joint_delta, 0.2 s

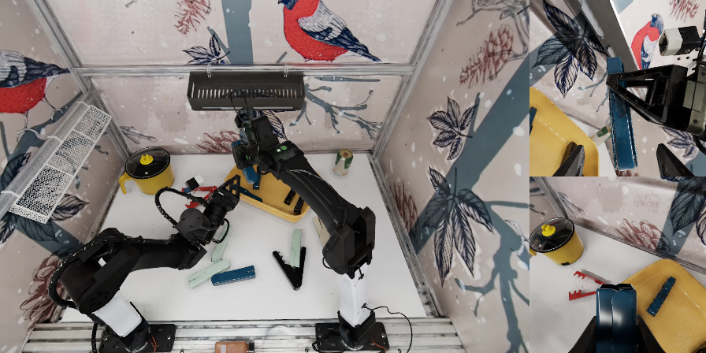R joints 35 114 118 -41 0 7, 460 18 291, 66 47 -59, 51 -85 -12, 29. L joints -41 95 37 72 -14 -54, 371 38 258, 88 -42 23, -41 -41 81, 60. Camera -128 -54 869, 65 -1 -76, -1 -100 0

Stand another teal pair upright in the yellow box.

R508515522537500504490 L500500500500500500499
